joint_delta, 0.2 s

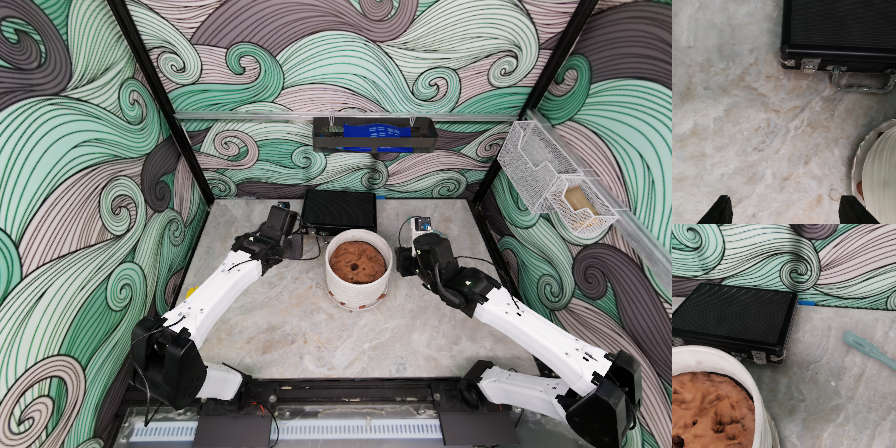R joints 37 66 54 -25 23 18, 315 -148 244, 83 13 -54, 14 -99 -2, 58. L joints -24 81 69 -39 -14 -16, 362 187 214, 66 -4 -75, -5 -100 0, 58. Camera -131 60 885, 64 -2 -77, -1 -100 1

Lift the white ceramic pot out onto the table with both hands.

R531558614313517594500 L441561637297485408499
